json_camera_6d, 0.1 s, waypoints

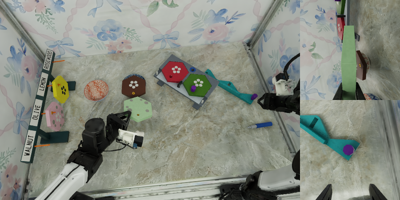R 499 10 835, -9 -1 100, 99 12 9, 52. L -84 59 749, 51 -52 68, -18 71 68, 15. Camera 853, -2 -47 -88
{"right": {"position": [0.499, 0.010, 0.835], "rotation": [0.125, -0.992, 0.000, 0.988, 0.125, 0.087], "gripper": 0.052}, "left": {"position": [-0.084, 0.059, 0.749], "rotation": [0.839, 0.470, -0.273, -0.177, 0.712, 0.680], "gripper": 0.015}}

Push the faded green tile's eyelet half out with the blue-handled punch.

{"right": {"position": [0.501, 0.020, 0.823], "rotation": [0.365, -0.929, 0.057, 0.931, 0.365, -0.012], "gripper": 0.053}, "left": {"position": [-0.085, 0.059, 0.748], "rotation": [0.845, 0.457, -0.277, -0.163, 0.714, 0.681], "gripper": 0.000}}
